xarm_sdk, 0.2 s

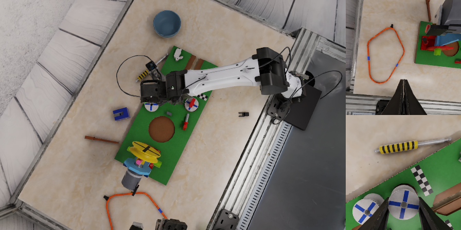R 443 -93 51, 31 -17 -94, -49 -87 -1, 53. L 242 300 194, 41 -1 -91, 13 -99 7, 0. Camera 318 72 845, 6 -12 -99, -89 -46 0
right.set_servo_cartesian([443.3, -92.6, 51.0, -179.6, -20.5, -29.4])
right.set_gripper_position(487)
left.set_servo_cartesian([241.6, 299.9, 193.8, 175.7, -24.1, 9.2])
left.set_gripper_position(0)

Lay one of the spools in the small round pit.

right.set_servo_cartesian([442.2, -92.9, 45.4, -180.2, -20.6, -29.2])
right.set_gripper_position(106)
left.set_servo_cartesian([241.5, 299.9, 193.9, 175.7, -24.2, 9.2])
